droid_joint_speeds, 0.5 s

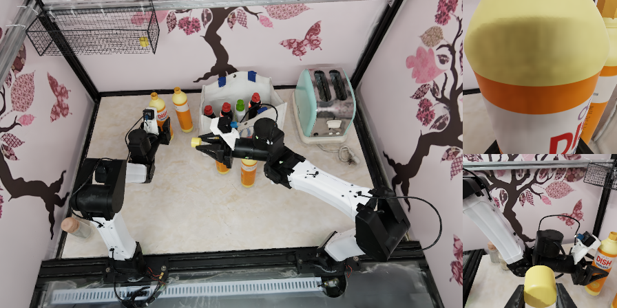R joints 42 83 59 20 -36 -3, 268 66 325, 21 98 -5, 98 -21 1, 27. L joints -5 109 44 57 6 0, 497 238 137, 97 -20 -15, -20 -98 -1, 46. Camera -136 -8 962, 50 -1 -87, -4 -100 -2

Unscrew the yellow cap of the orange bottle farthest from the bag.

[0.00, 0.00, 0.00, 0.01, 0.01, 0.01, 1.00, 0.03, 0.35, 0.32, 0.05, -0.14, -0.03, 0.98]
